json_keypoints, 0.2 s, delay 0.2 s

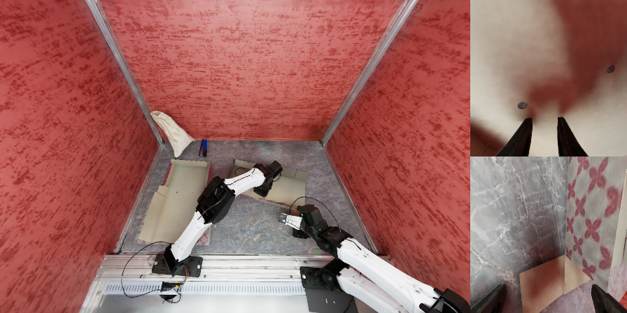R 224 -215 39, 57 9 -82, 82 -17 55, 83. L 367 -67 18, 19 -16 -97, 85 -47 24, 25. Camera -43 67 800, 63 4 -77, 8 -100 1
{"right": {"points": [155.4, -225.8, 136.6, 181.7, -206.8, 10.1, 266.0, -224.0, 67.2]}, "left": {"points": [344.2, -47.9, 134.7, 385.7, -77.3, 23.8, 347.7, -56.5, 13.0]}}

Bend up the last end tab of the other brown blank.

{"right": {"points": [154.7, -227.5, 133.0, 181.6, -208.2, 6.5, 266.0, -225.1, 64.4]}, "left": {"points": [343.9, -50.0, 106.0, 381.3, -78.1, -6.8, 343.2, -56.8, -15.9]}}
